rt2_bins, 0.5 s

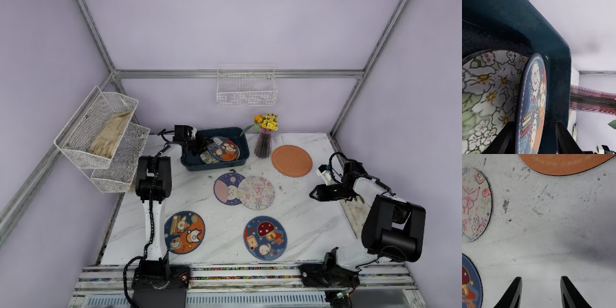R 294 -319 76, 31 40 -86, 22 -91 -35, 39. L 578 156 98, 51 -69 -51, 10 -55 83, 39. Camera -131 58 877, 64 -1 -77, -2 -100 0

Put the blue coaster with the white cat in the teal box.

0 128 128 128 128 128 128 148 123 149 115 173 138 130 127
